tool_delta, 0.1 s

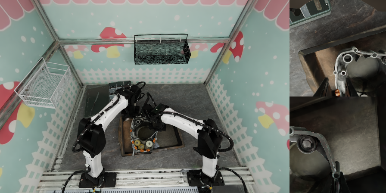R 93 786 354, 9 99 13, 99 -7 -15, 7. L -71 740 422, 6 99 9, 99 -4 -17, 25. Camera 886, 1 79 62, 100 -1 0

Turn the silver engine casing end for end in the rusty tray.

R501499500500500498493 L502504528496486534501
